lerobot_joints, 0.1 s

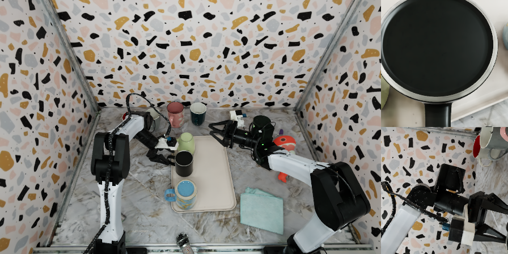R joints 20 96 55 33 -44 76, 395 -34 249, 42 90 -11, 8 -15 -99, 47. L joints -7 130 102 -73 43 105, 378 143 79, -23 -66 -72, -95 31 1, 64. Camera -120 64 882, 64 -2 -77, -1 -100 1
{"right_j1.pos": 19.8, "right_j2.pos": 96.4, "right_j3.pos": 54.9, "right_j4.pos": 32.7, "right_j5.pos": -44.3, "right_j6.pos": 76.3, "right_grip.pos": 50, "left_j1.pos": -7.1, "left_j2.pos": 130.1, "left_j3.pos": 101.9, "left_j4.pos": -73.2, "left_j5.pos": 42.7, "left_j6.pos": 105.2, "left_grip.pos": 67}

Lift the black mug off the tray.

{"right_j1.pos": 19.8, "right_j2.pos": 96.4, "right_j3.pos": 54.9, "right_j4.pos": 32.7, "right_j5.pos": -44.3, "right_j6.pos": 76.3, "right_grip.pos": 51, "left_j1.pos": -7.7, "left_j2.pos": 128.7, "left_j3.pos": 98.9, "left_j4.pos": -69.1, "left_j5.pos": 42.7, "left_j6.pos": 103.7, "left_grip.pos": 66}
